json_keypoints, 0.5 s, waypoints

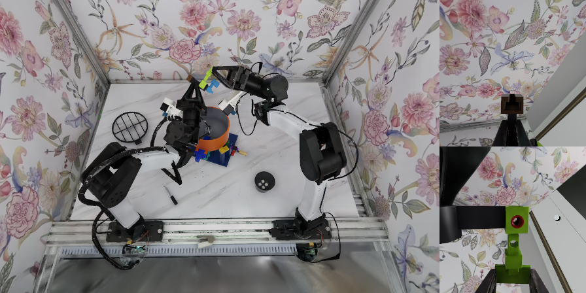R 389 7 409, 10 92 38, -69 -21 69, 31. L 397 77 337, 91 -9 40, -35 35 87, 8. Camera -159 4 903, 50 -1 -87, -1 -100 0
{"right": {"points": [376.7, -103.4, 363.9, 406.2, 12.3, 391.9, 370.9, 1.7, 426.9]}, "left": {"points": [287.3, 88.2, 289.4, 392.0, 82.3, 349.5, 401.6, 72.6, 325.5]}}

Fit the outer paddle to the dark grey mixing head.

{"right": {"points": [362.3, -95.0, 355.6, 381.5, 17.9, 392.8, 367.5, 14.0, 406.6]}, "left": {"points": [287.2, 88.7, 288.7, 393.5, 82.1, 345.0, 400.4, 75.2, 327.6]}}
